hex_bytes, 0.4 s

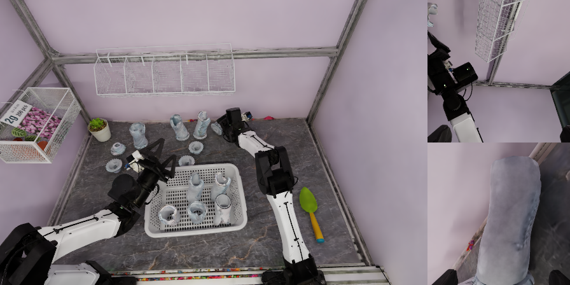R 51 805 776, -22 58 79, 51 75 -41, 74. L -157 592 460, 44 -17 88, -24 -97 -6, 89. Camera 876, -1 77 64, 100 1 0

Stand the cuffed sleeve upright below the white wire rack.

80282B95A7DE81F7FD2F5800800800800800800001
